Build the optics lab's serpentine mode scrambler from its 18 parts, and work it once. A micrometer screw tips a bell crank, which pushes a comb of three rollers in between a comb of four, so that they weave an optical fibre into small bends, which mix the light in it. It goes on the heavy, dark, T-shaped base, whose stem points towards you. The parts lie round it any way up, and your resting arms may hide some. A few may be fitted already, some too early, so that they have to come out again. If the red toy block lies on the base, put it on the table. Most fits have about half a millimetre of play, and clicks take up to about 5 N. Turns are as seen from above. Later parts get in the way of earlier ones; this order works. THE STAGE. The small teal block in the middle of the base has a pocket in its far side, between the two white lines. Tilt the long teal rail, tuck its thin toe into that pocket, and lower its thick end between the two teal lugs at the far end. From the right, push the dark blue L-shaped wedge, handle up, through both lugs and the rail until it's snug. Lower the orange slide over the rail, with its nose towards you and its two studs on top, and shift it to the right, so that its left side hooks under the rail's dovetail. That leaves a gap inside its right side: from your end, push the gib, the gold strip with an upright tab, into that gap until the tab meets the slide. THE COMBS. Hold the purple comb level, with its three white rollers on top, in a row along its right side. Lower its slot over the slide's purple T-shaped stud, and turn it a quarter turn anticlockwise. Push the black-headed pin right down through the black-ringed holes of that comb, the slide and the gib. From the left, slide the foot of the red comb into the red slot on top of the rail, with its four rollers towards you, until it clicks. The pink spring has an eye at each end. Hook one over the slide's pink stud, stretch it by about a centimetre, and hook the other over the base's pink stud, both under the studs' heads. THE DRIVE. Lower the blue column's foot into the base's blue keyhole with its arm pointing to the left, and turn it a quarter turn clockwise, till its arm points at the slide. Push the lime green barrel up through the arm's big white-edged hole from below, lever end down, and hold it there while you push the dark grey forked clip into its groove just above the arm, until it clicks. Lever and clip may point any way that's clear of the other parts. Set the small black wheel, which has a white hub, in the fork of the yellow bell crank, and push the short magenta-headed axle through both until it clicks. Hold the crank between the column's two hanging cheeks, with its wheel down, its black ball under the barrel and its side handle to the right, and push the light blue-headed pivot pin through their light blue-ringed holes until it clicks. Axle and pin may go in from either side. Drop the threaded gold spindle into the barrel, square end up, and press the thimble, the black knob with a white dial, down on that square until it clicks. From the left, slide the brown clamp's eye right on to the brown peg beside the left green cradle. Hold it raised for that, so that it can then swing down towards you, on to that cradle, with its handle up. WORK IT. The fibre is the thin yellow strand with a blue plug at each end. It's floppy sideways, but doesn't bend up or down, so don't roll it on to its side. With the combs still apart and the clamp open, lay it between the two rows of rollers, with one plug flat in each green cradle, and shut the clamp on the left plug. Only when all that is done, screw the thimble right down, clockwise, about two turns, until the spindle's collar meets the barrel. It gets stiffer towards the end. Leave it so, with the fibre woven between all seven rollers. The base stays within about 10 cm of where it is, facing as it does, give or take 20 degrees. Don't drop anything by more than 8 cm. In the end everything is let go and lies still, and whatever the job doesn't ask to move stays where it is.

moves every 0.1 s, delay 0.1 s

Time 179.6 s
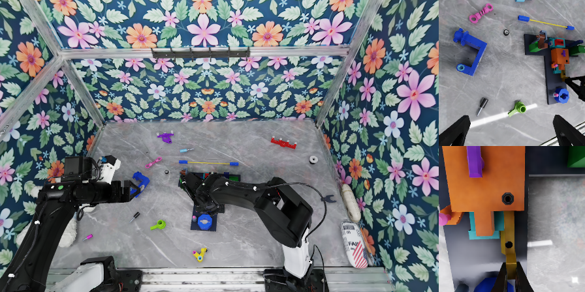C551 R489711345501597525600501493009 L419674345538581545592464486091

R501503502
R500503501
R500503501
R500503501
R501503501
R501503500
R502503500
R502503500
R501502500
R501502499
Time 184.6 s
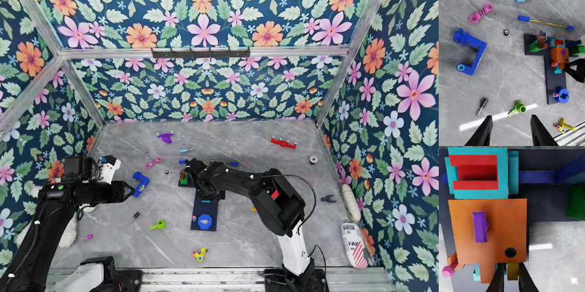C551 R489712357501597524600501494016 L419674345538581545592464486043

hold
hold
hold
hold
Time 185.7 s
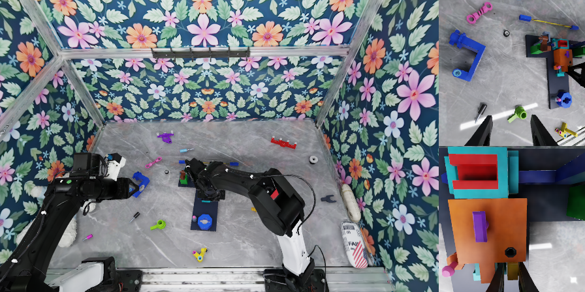C551 R489712357501597524600500494016 L422679352536583543593466487043

R501482498 L498497556511492507500
R500476497 L498497557512492507500
R498472497504500501500 L498498556511492507500
R500462498505501503500 L498500556511491507500
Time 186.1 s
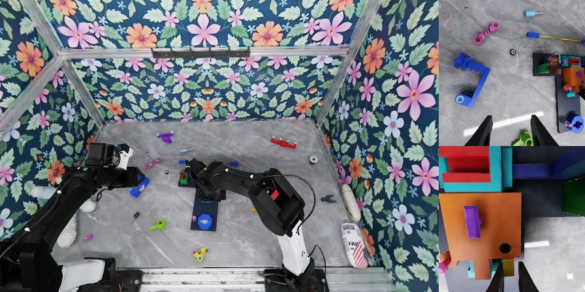C551 R490711355504598521600497494016 L423682366529583548596473490043

R505453498506501504500 L499500557511492507500
R509446498507502505500 L499500556511492507500
R519445498509502506500 L499500555511492507500
R527450498510501507500 L499500554511492507500
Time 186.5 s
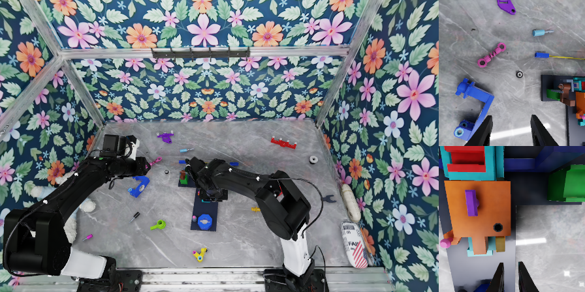C551 R493702353503598521600498494016 L424686380521582553598479495043

R535457496510500507500 L499500553510492507500
R529469499508500505500 L498497542509494505500
R528472500509499505500 L498498541509494505500
R529474499509498506500 L498500542509494505500
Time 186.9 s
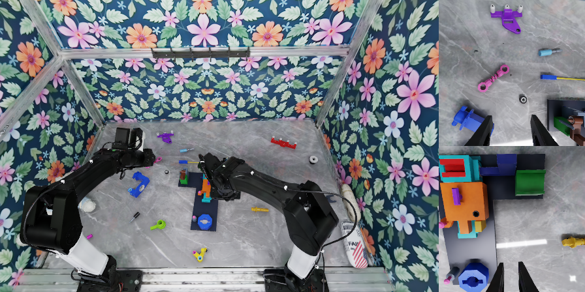C551 R503694350500597525600502493016 L425689391515581557599484498043

R536472497510498507500 L500503548509493506500
R526472502510499507500 L500503539508494505500
R524472503511498507500 L499503538508494505500
R527476501510497507500 L499502540508494505500
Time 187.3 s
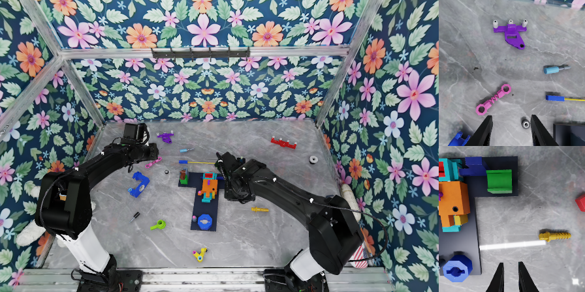C551 R514689347497596527600505493016 L426693401509579560599488501043

R537477497510497507500 L500503548508493506500
R528476501511498506500 L500503538507494505500
R526476500511496506500 L499505536507494505500
R528479499510496505500 L498507537507494506500
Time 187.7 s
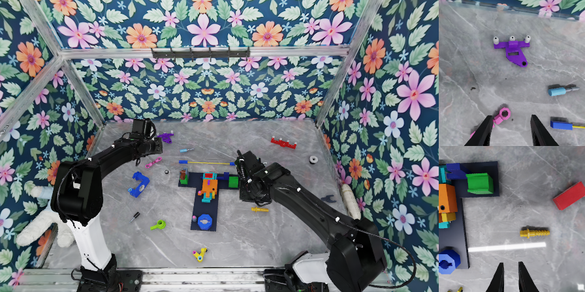C551 R525685345493595531599509493016 L428696412503577563600492505043

R537480496510496506500 L499508546508493506500
R528480498510497505500 L500507537507494505500
R527481496510495505500 L499508533506494505500
R528483495510494504500 L499507533506494505500
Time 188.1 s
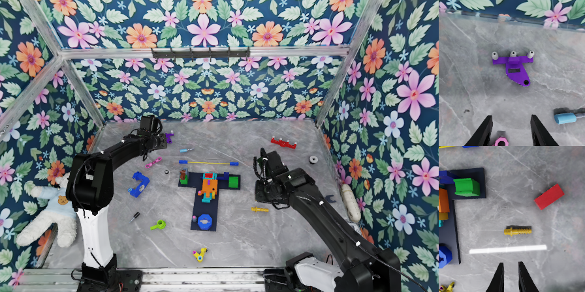C551 R536682343489593534599514493016 L429700422498575566600496508043

R535483494510495504500 L499508538507494505500
R526483496511495503500 L498508530506495505500
R520485497510493503500 L496510523504496504500
R517488497509493502500 L494508520504496503500
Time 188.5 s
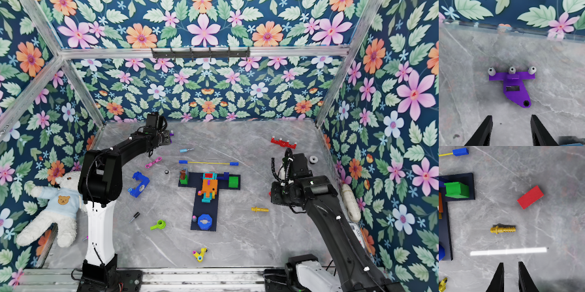C551 R547679340486592538598518493016 L429704431493573568599499511043

R518488498509494502500 L494506521504496503500
R515488498510494501500 L493507518504497503500
R509489500510494501500 L494506514503497502500
R507490501509494500500 L495504510503497502500
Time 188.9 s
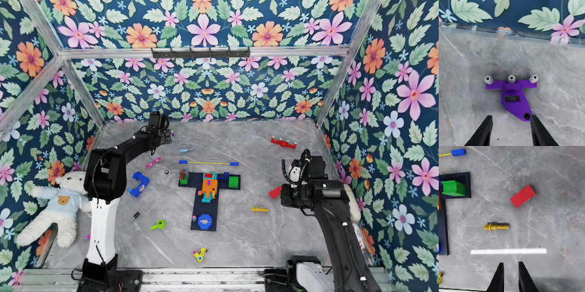C551 R553678338483591539598520494016 L430706434492572569599500512043

R506490502509495500500 L496501509503498502500
R507490502509496500500 L495499508503498502500
R507490502509497500500 L496499508503498502500
R508489502509497500500 L496500507503498502500
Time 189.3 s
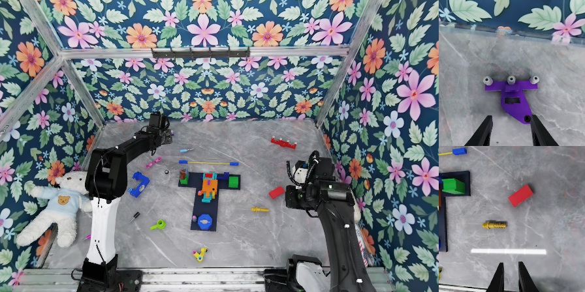C551 R556678337481590539597522496016 L430706435492572569599500512043

R507490503509497499500 L495500507503498502500
R504490504509497499500 L496501506502498502500
R501490505509497498500 L497500504
R500490505509498498500 L498499503
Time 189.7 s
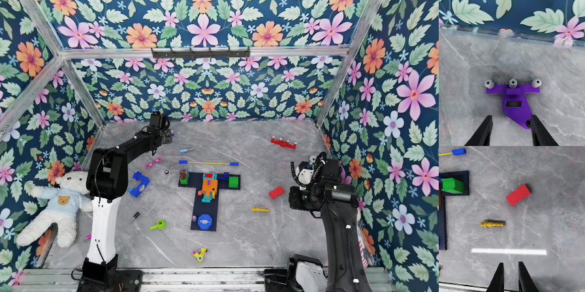C551 R557678337480590539597523497016 L429707436490571570599501514043

R501490505509499498500 L499498501
R501490505509499498500
R501491505508499498500
R501492506507499498500
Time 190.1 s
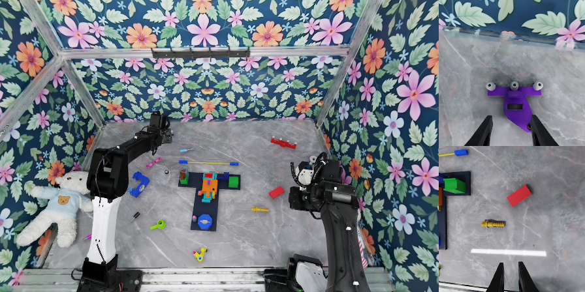C551 R557676336480589542597523499016 L429706437489570570599501514043

R501495506505500499500
R501498504503500499500
R501499503
hold
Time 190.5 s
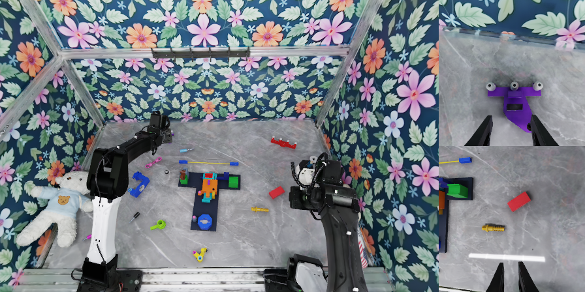C551 R557675338481587545598522500016 L429706437489570570599501514043

hold
hold
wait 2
L503501505
L506502510500500499500
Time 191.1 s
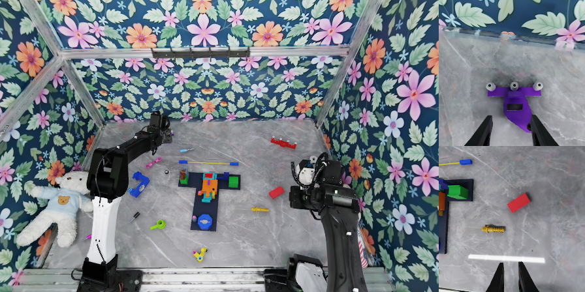C551 R557675338481587546598521500016 L429706437489570571599501514043

L503508513
L499517509
L497520502496499500500
L496520501496499500500
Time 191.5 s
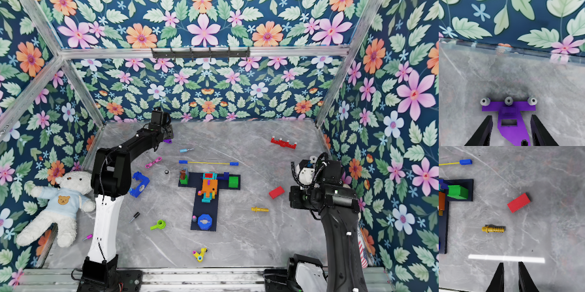C551 R557675338481587546598521500016 L430706442489568573599500514043

L496516502497500500500
L497513505
L497513505
L498513503
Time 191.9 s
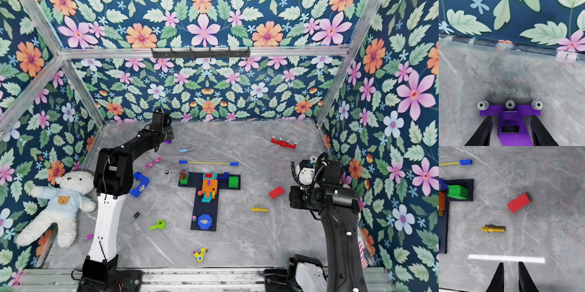C551 R557675338481587546598521500016 L429709444489568572599500515043

L498514502
L498515502497500500500
L498515503497500500500
L498513500497500500500
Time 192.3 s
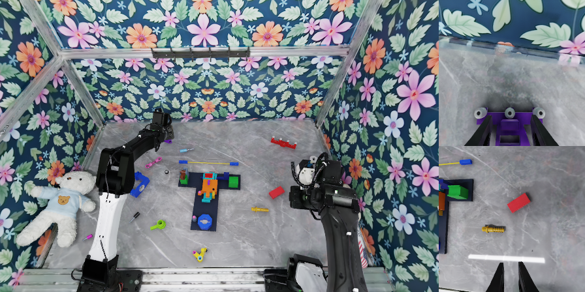C551 R557675338481587546598521500016 L429710446489568573599500515043

L498512497497500500500
L498509496497501500500
L498509496497501500500
L498509497497501500500
L498509496497501500500
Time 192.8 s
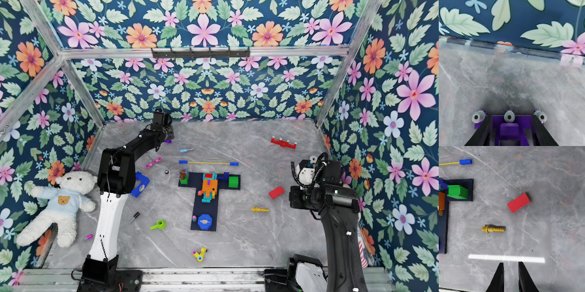C551 R557675338481587546598521500016 L429711447488568572599500515043

L499508496497501500500
L500508497
L500507497
L500506498
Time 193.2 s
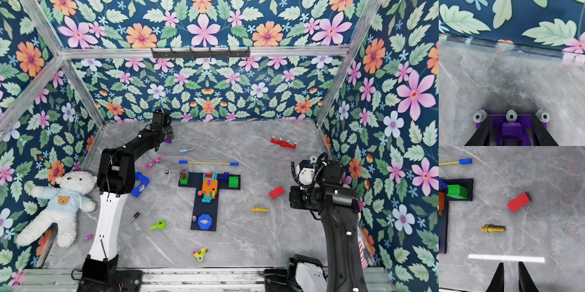C551 R557675338481587545598521500016 L428712446489569571599500515043

L500503498
hold
hold
hold
L500500500500499500468
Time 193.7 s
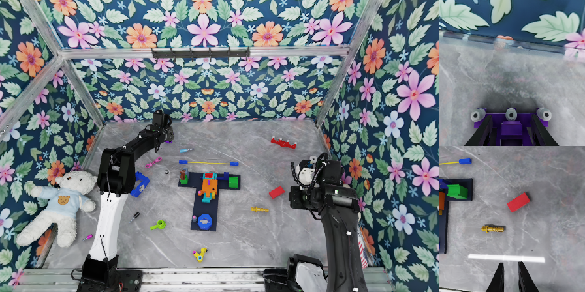C551 R557675338481587545598521500016 L428713446489570571599501514043

L500500500500499500468
L500499500500499500483
L500499500500499500491
L500499500500499500491
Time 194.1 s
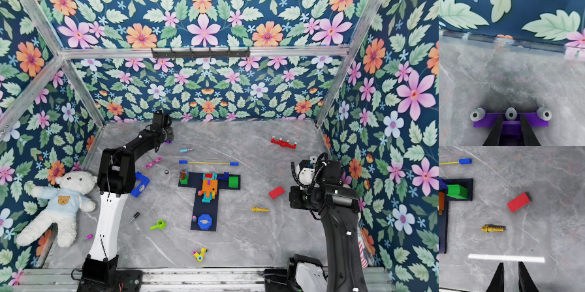C551 R557675338481587545598521500016 L428713446489570571599501514019

L500499500500499500492
hold
hold
hold
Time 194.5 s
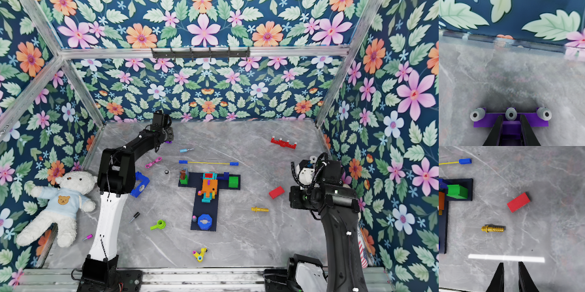C551 R557675338481587545598521500016 L428713446489570570599501515019

hold
L502488500500501500490
L505476499
L514464489501509500490
L523453481502516499490
L530446474503522498490
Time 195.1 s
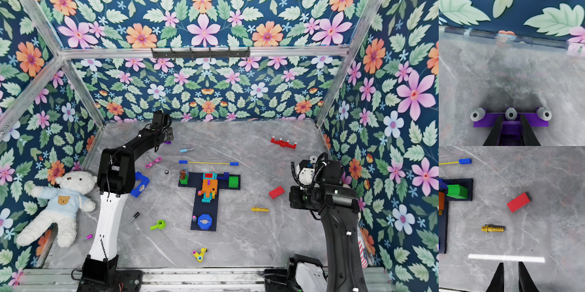C551 R557675338481587545598521500016 L428713442490574567599503512019

L537440474506526497490
L535445483507523497490
L535452482508524497490
L535457480507526497490
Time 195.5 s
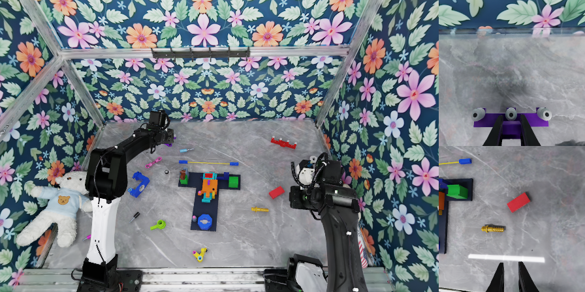C551 R557675338481587545598521500016 L436703434504574567600501493019

L529465480506522498490
L533460480507524497490
L536456478508526497490
L532460481508523497490
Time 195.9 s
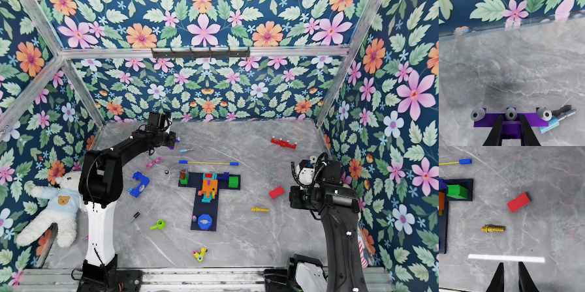C551 R557675338481587545598521500016 L442700425517576563596500474019

L534459478508524496490
L535462473507526496490
L530467477506522496490
L533467474506524496490
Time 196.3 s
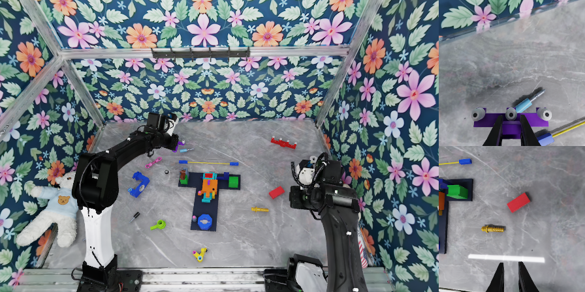C551 R557675338481587546598521500016 L450695418530575559590499456019

L535468470506527496490
L529472473506523497490
L532471470506524496490
L534471468506526496490
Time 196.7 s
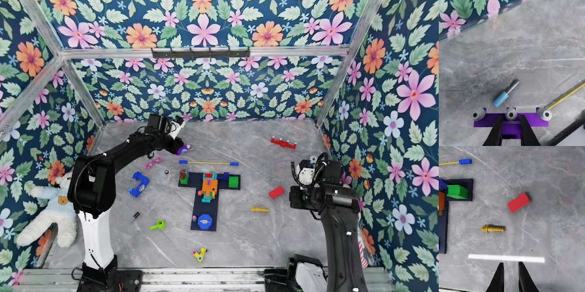C551 R557675338481587546598521500016 L457693412541574553580498440019

L529473473505522496490
L531474469505525496490
L533475465505527495490
L527477470505522496490
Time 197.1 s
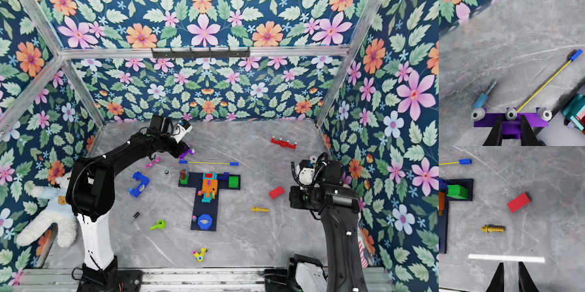C551 R557675338481587546598521500016 L464692404551574543567498426019

L531477467505524495490
L533478464505526495490
L527479470504522495490
L529480466504524494490
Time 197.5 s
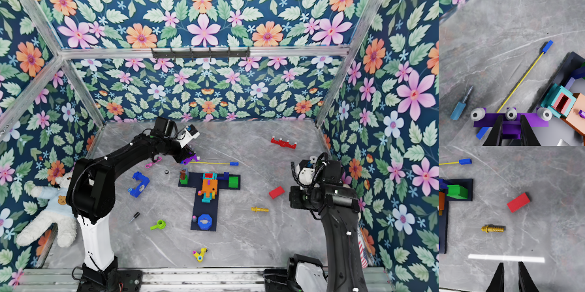C551 R557675338481587546598521500016 L471692396559574532551497414019

L530481463504526494490
L525480469504522494490
L529483465504524494490
L531485463504526493490
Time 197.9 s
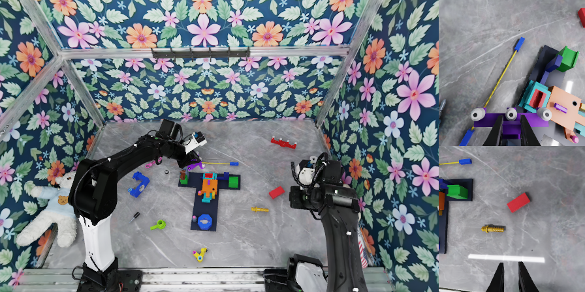C551 R557675338481587546598521500016 L477692388564574521535496406019

L526484469504522493490
L528488467503524493490
L528492467502524493490
L525493470502522494490
